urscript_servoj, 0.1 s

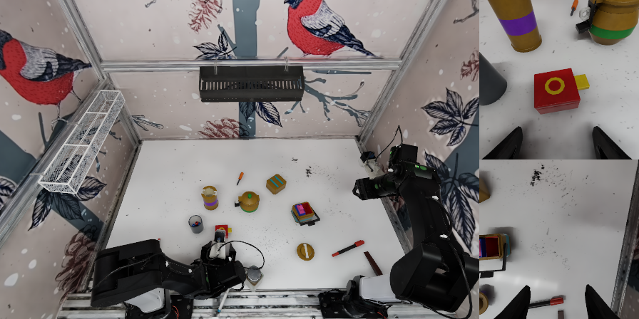R joints -18 81 76 -62 -11 -26, 312 -375 189, 41 7 -91, 17 -99 0, 53. L joints -74 85 16 9 -54 -51, 190 123 21, 86 -5 -52, -11 -99 -8, 69. Camera -119 49 883, 64 0 -77, -1 -100 -1
servoj([-0.3228, 1.4118, 1.3197, -1.0811, -0.1878, -0.4563]) # right
rq_move(107) # right
servoj([-1.2960, 1.4821, 0.2766, 0.1543, -0.9434, -0.8868]) # left
rq_move(61) # left

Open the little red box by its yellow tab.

rq_move(108) # right
servoj([-1.2127, 1.3147, 0.3820, -0.1679, -0.6825, -0.5766]) # left
rq_move(59) # left
